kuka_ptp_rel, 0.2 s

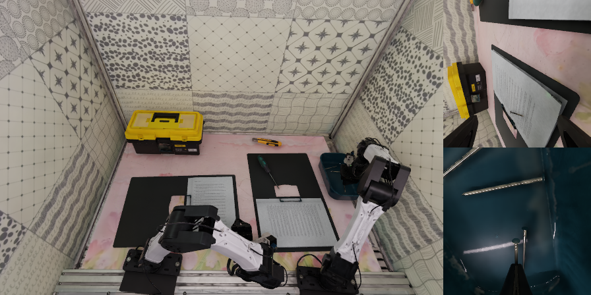R joints -24 130 103 -60 -1 -14, 410 -482 35, 4 -1 -100, -17 -99 0, 2. L joints -95 116 72 -70 -55 -31, 111 8 84, 82 15 -55, -53 -14 -84, 88. Camera -208 67 902, 66 4 -75, 8 -100 3

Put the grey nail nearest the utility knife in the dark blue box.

R: PTP_REL {A1 0.04, A2 -0.09, A3 -0.26, A4 0.14, A5 0.00, A6 0.06}
R: GRIP(0.0)
L: GRIP(88.2)
